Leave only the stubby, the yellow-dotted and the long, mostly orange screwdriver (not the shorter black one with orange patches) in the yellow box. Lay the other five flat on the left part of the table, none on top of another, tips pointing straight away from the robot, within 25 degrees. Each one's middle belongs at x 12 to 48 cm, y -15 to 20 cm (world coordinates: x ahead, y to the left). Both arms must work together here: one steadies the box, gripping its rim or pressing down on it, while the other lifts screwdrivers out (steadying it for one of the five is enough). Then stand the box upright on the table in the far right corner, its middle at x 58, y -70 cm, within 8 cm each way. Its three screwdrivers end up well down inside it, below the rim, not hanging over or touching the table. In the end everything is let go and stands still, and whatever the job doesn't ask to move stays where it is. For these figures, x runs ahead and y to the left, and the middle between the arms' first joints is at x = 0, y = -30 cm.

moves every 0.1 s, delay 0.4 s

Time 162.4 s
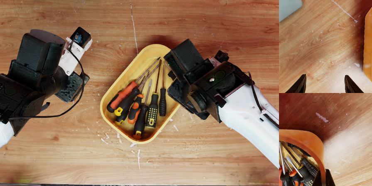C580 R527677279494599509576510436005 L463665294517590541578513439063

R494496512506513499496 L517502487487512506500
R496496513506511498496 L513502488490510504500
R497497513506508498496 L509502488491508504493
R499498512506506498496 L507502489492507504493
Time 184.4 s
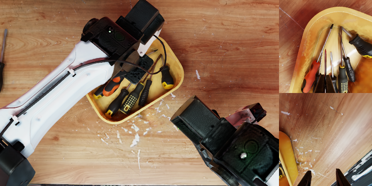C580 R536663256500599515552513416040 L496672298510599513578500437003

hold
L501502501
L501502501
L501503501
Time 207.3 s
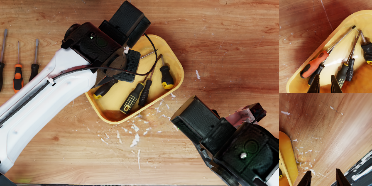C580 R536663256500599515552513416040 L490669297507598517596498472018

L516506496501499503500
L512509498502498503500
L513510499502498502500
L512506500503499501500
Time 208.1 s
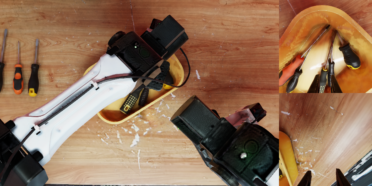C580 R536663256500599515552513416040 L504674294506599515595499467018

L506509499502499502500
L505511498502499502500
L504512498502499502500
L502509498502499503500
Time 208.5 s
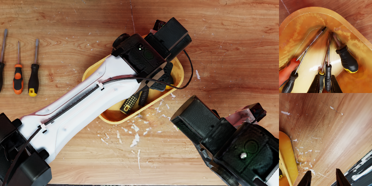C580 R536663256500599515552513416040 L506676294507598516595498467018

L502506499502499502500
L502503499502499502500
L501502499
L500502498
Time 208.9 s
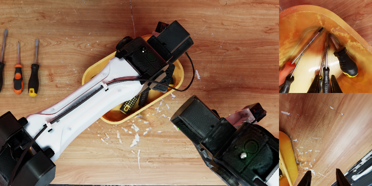C580 R536663256500599515552513416040 L507678294507598516595498467018

L500502498501499503500
L500502498
L499502499
hold
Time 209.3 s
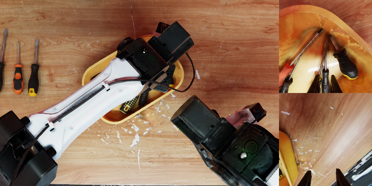C580 R536663256500599515552513416040 L508679294508598517595498468018

L499498500
L499498500
L500498500
L501498501
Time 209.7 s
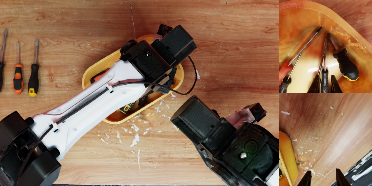C580 R536663256500599515552513416040 L508680294506598518595500468018

L501497501
L502497501
L494498494501500499509
L486499486500500499509
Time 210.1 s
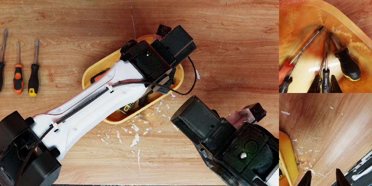C580 R536663256500599515552513416040 L507680293504598518595501468018

L479500479500500499505
L478492478502500497500
L488490488504500495500
L496495496505500494500
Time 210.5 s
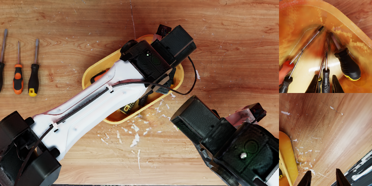C580 R536663256500599515552513416040 L506681293504598517595502468025

L503503503504500495500
L503509503503500496500
L503504503502500497500
L501503502
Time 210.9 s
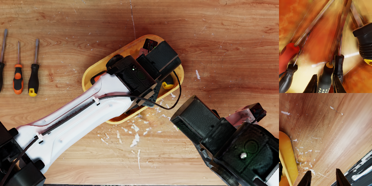C580 R536663256500599515552513416040 L499683286501599515595503468027

L497502502
L493502502
L490502502
L488502501
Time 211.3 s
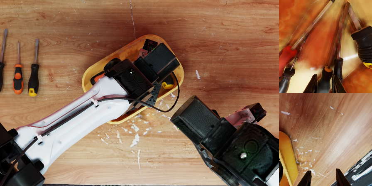C580 R536663256500599515552513416040 L500684286504598517595502468027

L490501501
L493498501
L498490500
L499485498
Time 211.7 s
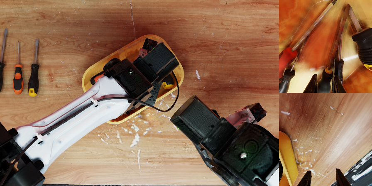C580 R536663256500599515552513416040 L499685287504598518595502469027

L504480500
L511474503501501497500
L517475509502500497500
L519483510502500497500
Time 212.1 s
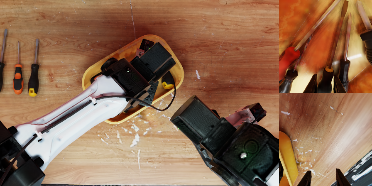C580 R536663256500599515552513416040 L498686287503599517595502469027

L515496506
L507506500497501502500
L505506500497500502488
L506502501498500501488
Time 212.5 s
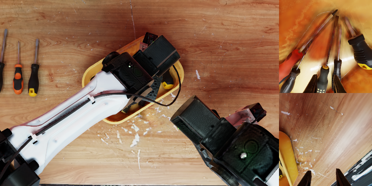C580 R536663256500599515552513416040 L501679290506598519595501469027

L508499503499500500493
L508500503
L508501502
L507502502
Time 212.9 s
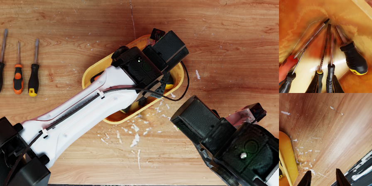C580 R536663256500599515552513416040 L504680291505598518595501469019

L506501501
L503501499
L501501498
L501501498
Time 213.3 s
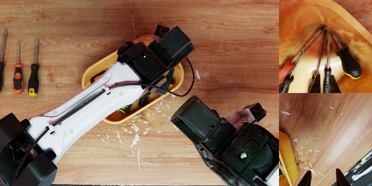C580 R536663256500599515552513416040 L507679293505598518595501469016

L501501498
L501501498
L501501498
hold
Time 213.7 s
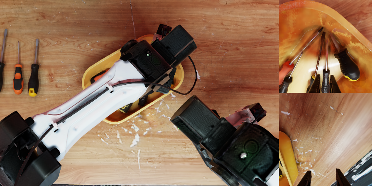C580 R536663256500599515552513416040 L508680294505598518595501469016

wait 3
L501508501500501499500
L501516502500502499500
L502520503
L501522502
L501520504
L501517504
L501517505
L500517504
L499514503
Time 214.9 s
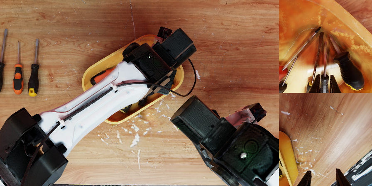C580 R536663256500599515552513416040 L508684294505598518595501469016

L499510501
L499508501
L498508500
L497508500499501501484
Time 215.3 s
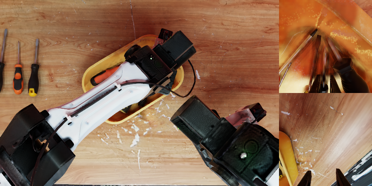C580 R536663256500599515552513416040 L509688294505598518595501468016

L497508500499501501484
L497508498
L497508498
L497508498
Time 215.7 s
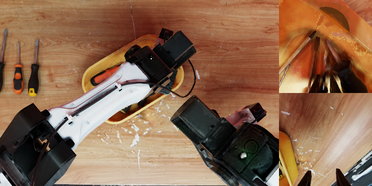C580 R536663256500599515552513416040 L510688295506598519595501468010

L497508498
L497499498
L497489499
L497473499
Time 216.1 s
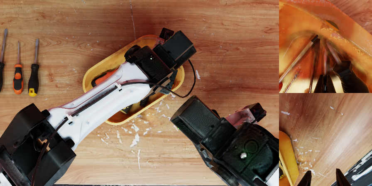C580 R536663256500599515552513416040 L510688295506598520594501467004

L498456500
L500436502
L500423503
L497439501
L493460497
L490479494
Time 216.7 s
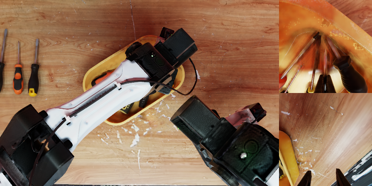C580 R536663256500599515552513416040 L510684295505598517594501466004

L492482495
L496481499
L497481501
L499481502503500498496
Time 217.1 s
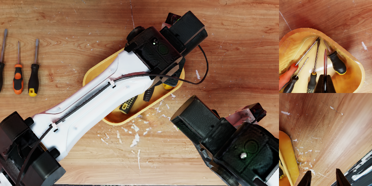C580 R536663256500599515552513416040 L511671296506598518594500467004

L500481504503500497496
L501482504503500497496
L501486504503500497496
L500494502
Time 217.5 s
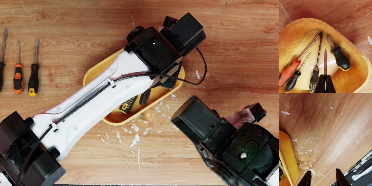C580 R536663256500599515552513416040 L509671294503599515594502466004

hold
L500505500
L500506500
L500506500
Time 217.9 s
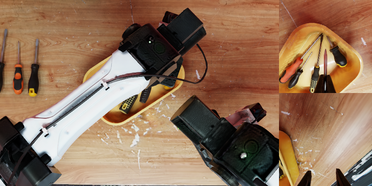C580 R536663256500599515552513416040 L510666295506598518594500467004

L500505500
L499505500
L499505500
L499504500
L500503500
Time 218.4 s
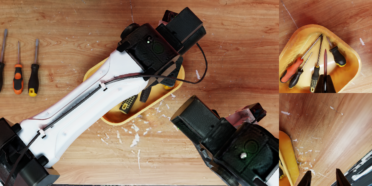C580 R536663256500599515552513416040 L510665295507598518594500467004

L500503500
L500503500
L488503502499498501496
L475503503499497501496
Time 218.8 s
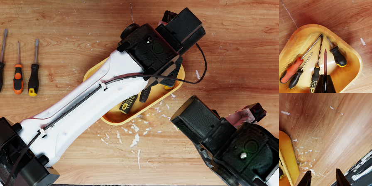C580 R536663256500599515552513416040 L509666295506598518594500467004

L465501505500495501496
L463492507502495499496
L467483509504495496496
L469483509504496496496
L469487508504496497496
L469491507503497497496
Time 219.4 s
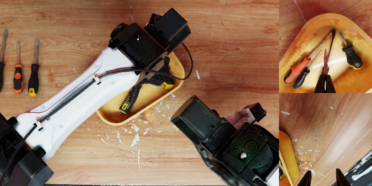C580 R536663256500599515552513416040 L501671296501599514595503470004

L468492506502497497496
L469491507502497497496
L469490507503496497496
L469490506503497497496
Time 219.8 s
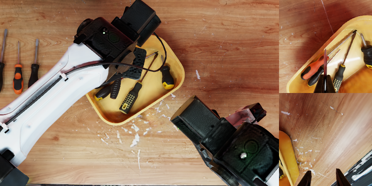C580 R536663256500599515552513416040 L488669298501599516597503477004

L469491505502497498496
L469491506502497498496
L469493507502497498496
L468496505502497498496
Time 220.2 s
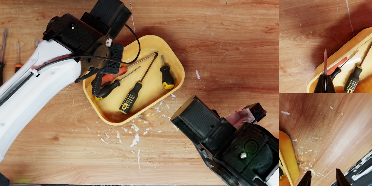C580 R536663256500599515552513416040 L476669300501599516598502483004

L468499505502497498496
L469501505502497497496
L471504506503497497496
L473506507503497497496
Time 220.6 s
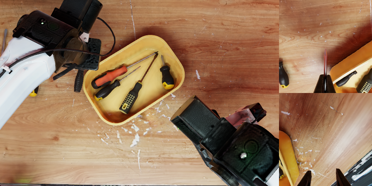C580 R536663256500599515552513416040 L464669303500599517599502488004

L475509508503497498496
L477511509504498498496
L479514509504498498496
L482515507503498498496
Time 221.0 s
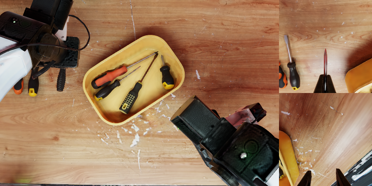C580 R536663256500599515552513416040 L452673304499599516600502495004

L488511508503499498496
L496512507503500498496
L500514505
L502516503
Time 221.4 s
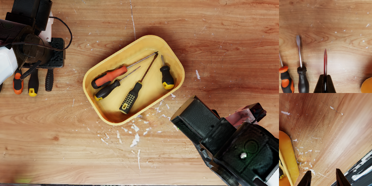C580 R536663256500599515552513416040 L442678305498599516600502499004

L502516503
L502514503
L502513502
L503512502
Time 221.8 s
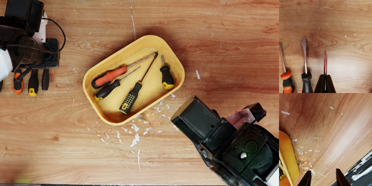C580 R536663256500599515552513416040 L439681306498598519600502501004

L502513501
L502514501
L502511500
L502508500
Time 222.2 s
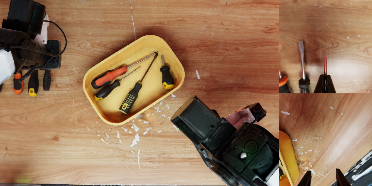C580 R536663256500599515552513416040 L439685306498598519600502500004

L502505500499500499514
L502505500499500499514
L502505499499500499511
L502505499
